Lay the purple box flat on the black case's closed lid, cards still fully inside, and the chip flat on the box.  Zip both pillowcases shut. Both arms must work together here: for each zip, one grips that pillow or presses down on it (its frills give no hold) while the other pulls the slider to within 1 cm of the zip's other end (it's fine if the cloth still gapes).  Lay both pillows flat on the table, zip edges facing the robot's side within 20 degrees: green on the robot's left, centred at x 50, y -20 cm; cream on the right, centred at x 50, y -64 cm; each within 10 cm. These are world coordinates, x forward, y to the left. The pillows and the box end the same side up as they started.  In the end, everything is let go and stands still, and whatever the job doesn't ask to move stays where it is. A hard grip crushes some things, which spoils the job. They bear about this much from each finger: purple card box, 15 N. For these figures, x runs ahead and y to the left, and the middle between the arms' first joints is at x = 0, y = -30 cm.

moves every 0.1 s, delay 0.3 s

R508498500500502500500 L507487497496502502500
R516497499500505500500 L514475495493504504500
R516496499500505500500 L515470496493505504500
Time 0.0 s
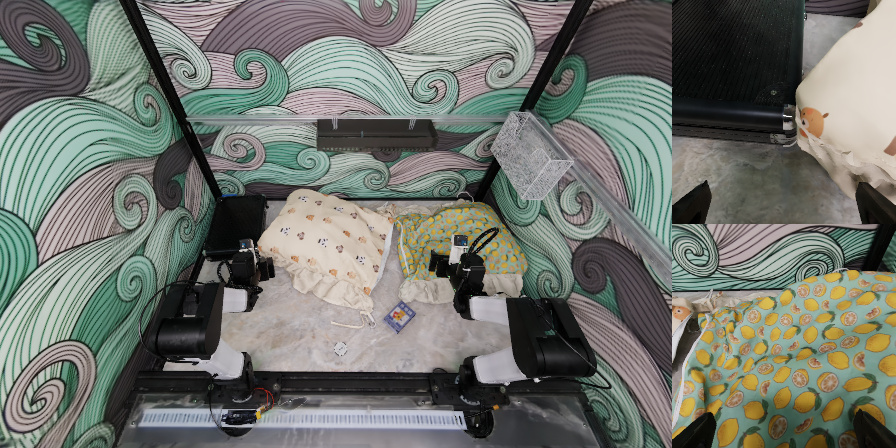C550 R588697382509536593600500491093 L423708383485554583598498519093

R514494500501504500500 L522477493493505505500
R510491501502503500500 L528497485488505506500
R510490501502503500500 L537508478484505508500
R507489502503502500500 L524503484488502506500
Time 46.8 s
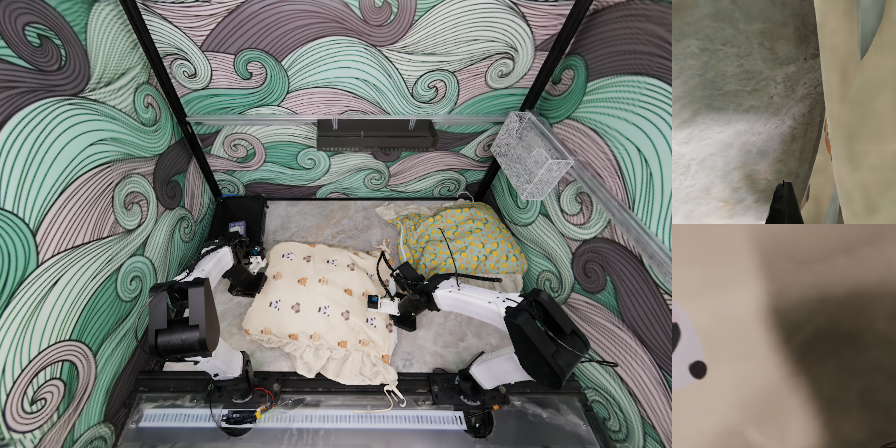C550 R535719332468595502519504598000 L433709348521598499597479487000

R463487494504491513500 L497494450494495495500
R463487496504492513500 L499495453495495494500
R463487500504493513500 L500495456495497494500
R464487503504493513500 L501495461495498495500
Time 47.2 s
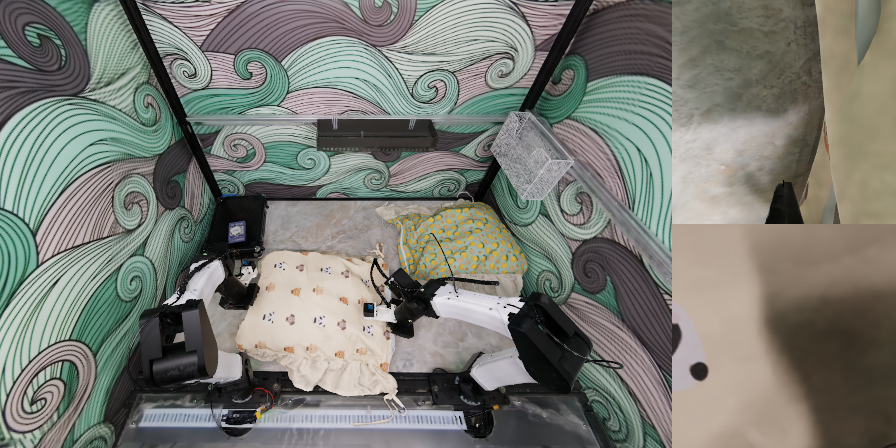C550 R532719327468595500513505599000 L428708338520598500598480494000

R467486505504494513500 L504496469495499494500
R470486507504496513500 L509496476495501494500
R488485508504497513500 L501495483495502495500
R500484509503497513500 L493494486496502495500
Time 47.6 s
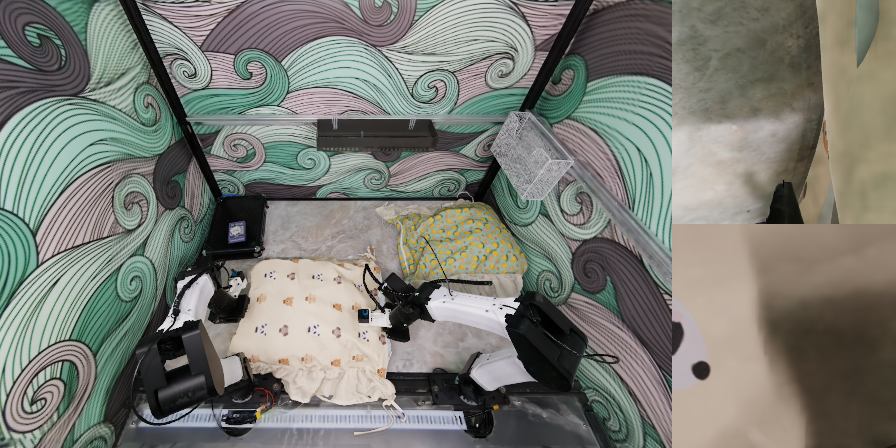C550 R528719324468595498507505600000 L424708329520598502598480501000

R508483508503497513500 L488493487496501495500
R508486504503497510500 L490491492497502497500
R507476497502496506500 L492474496499504499500
R507465494500496503500 L495458496500504499500
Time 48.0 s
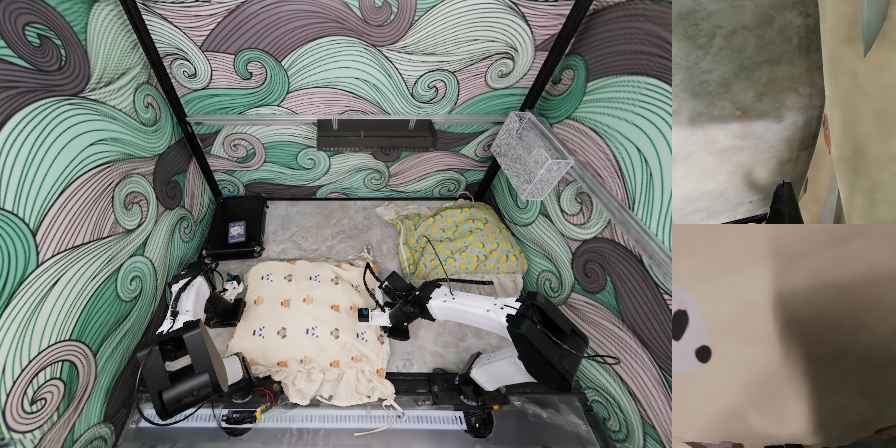C550 R528718326464593499507504600000 L422708326523597499597477503000

R505468494499497503500 L496462495
R502477496500497503500 L501476490
R504494493498498501500 L506490486496502498500
R505500492497498500500 L506493487497501499500
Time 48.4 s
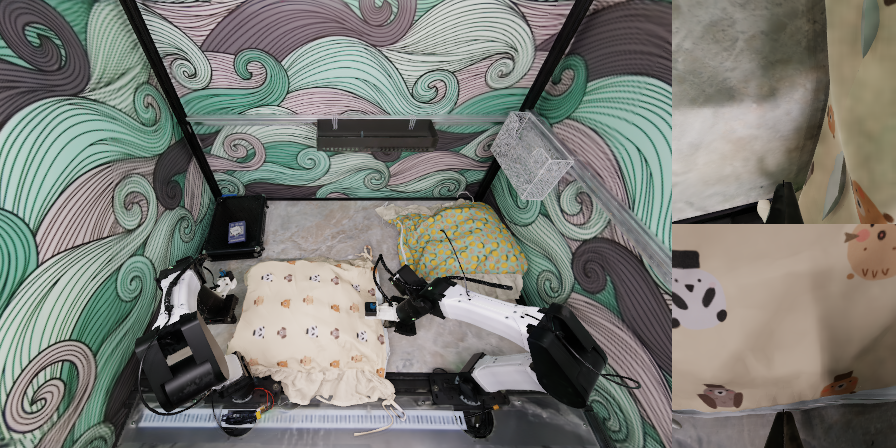C550 R530710327459591501506501600000 L418701328524597500597476501000

R503499495 L504493490
R501498496 L503493492
R500498497 L502494493
R500498498 L500496496
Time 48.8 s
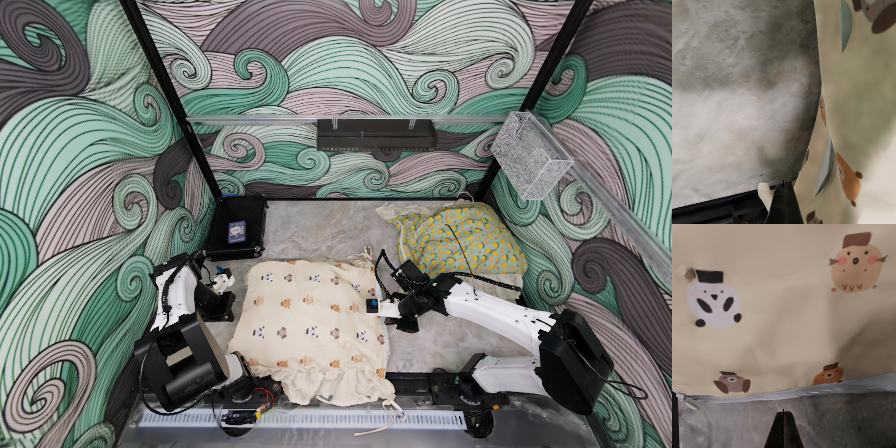C550 R530707327459591501505502600000 L418699327525597498597475501000

L499498498
L498499500
R501502499 L497499501
R501502499 L497499502
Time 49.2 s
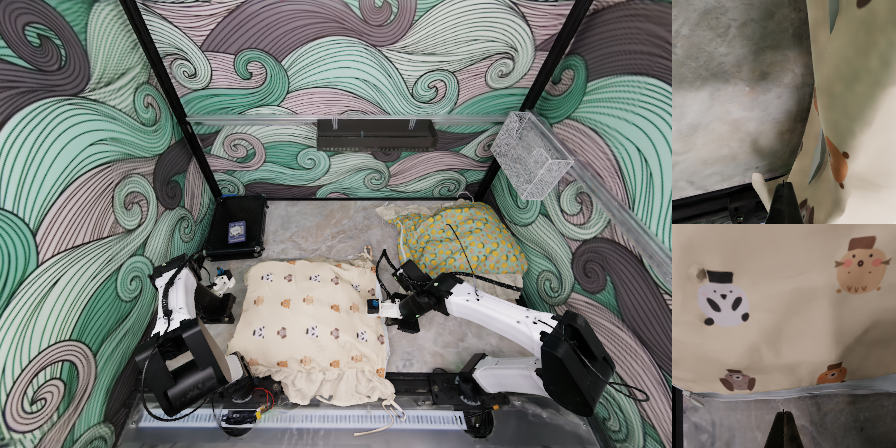C550 R530706326458591500503502600000 L420697325526597497597474501000

R501502499 L498500501
hold
hold
hold
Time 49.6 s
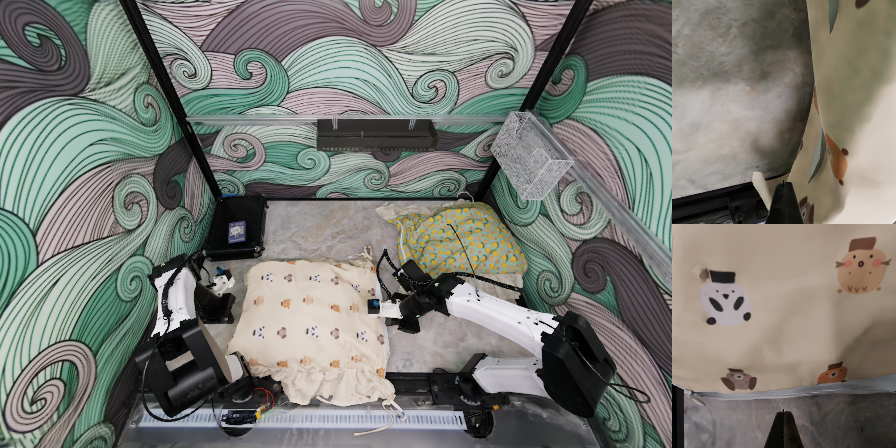C550 R530706326458591499503502600000 L419697325526597497597474501000

hold
R500500497501500501514 L501486502500500501490
R501501493501500501513 L503471503500500502500
R500501493501500501509 L503469503
R499500493501500501514 L515471504499499502500
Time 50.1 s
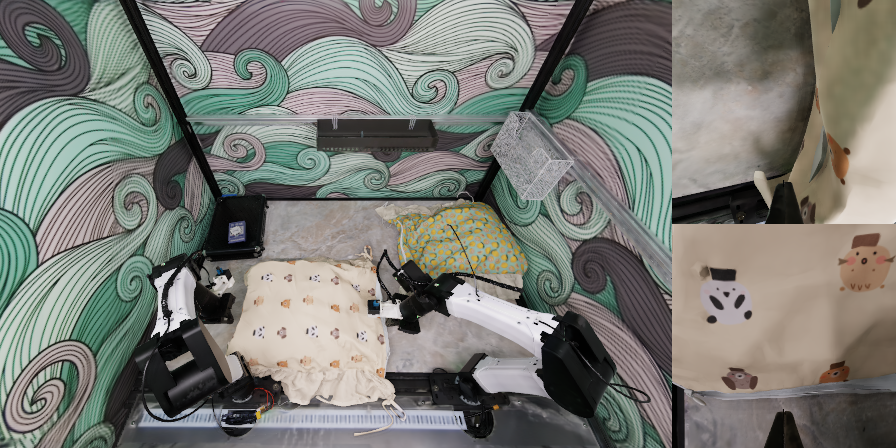C550 R531707325458591499503503600002 L419697325525597497597475501000

R498501491500500501514 L527476504497499502500
R498501492500500501508 L524483504497498501500
R498501493501501501514 L526485508498496502500
R498500494501501501514 L528489512497493502500
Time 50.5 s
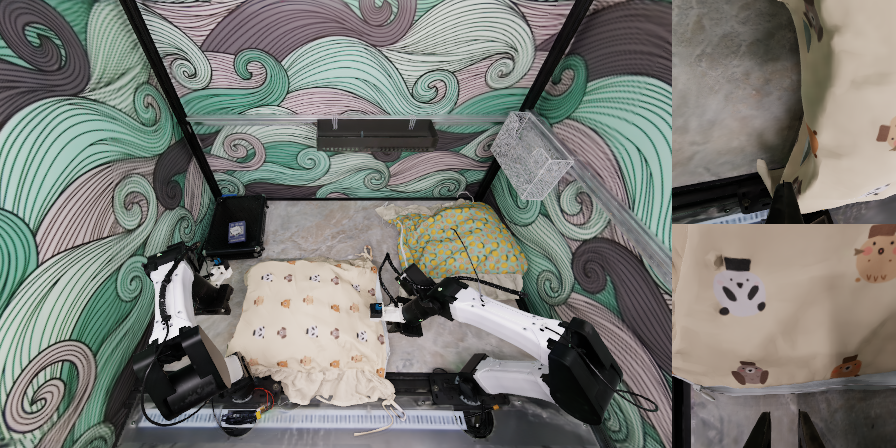C550 R532707323458591499503502600023 L420688328521598500598479498000

R498500493501501501508 L536489517498495503500
R499500494501501501514 L537492521499493503500
R499501493501501501514 L536498522498492503500
R499502493501501501508 L535501525499491504500
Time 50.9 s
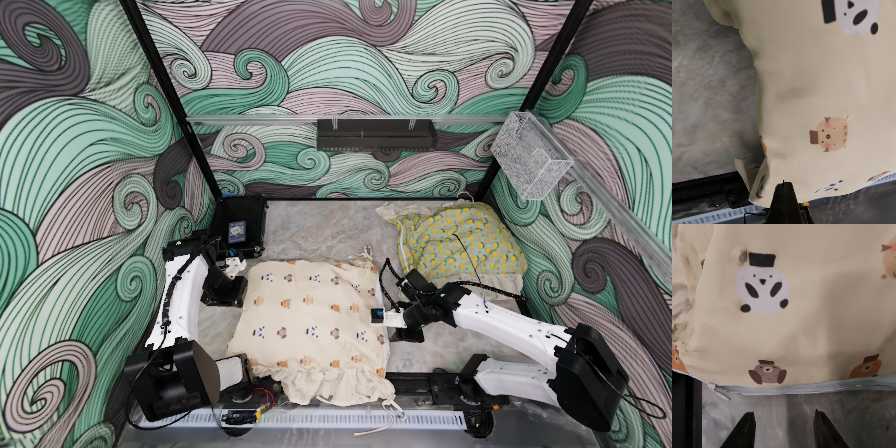C550 R532708320457590499502503600040 L430682331518598499598482494000

R498501493 L536502528500491504500
R498501494 L536502530502492505500
R498501494 L537502531503492505500
R499501495502501500505 L537504531503492505500
